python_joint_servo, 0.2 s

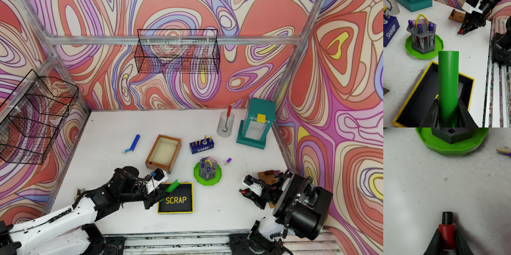R joints -38 86 27 -38 -45 -100, 195 -306 16, 36 61 -70, 86 -51 0, 19. L joints -46 57 25 -2 25 7, 166 40 134, 23 -82 -52, -92 -36 15, 20. Camera -124 -49 874, 64 -2 -77, -3 -100 0
right.servo_j([-0.659, 1.496, 0.473, -0.670, -0.785, -1.749])
right.gripper.move(0.019)
left.servo_j([-0.795, 0.999, 0.431, -0.032, 0.430, 0.124])
left.gripper.move(0.020)

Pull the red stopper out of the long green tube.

right.servo_j([-0.659, 1.496, 0.473, -0.671, -0.785, -1.749])
right.gripper.move(0.035)
left.gripper.move(0.000)
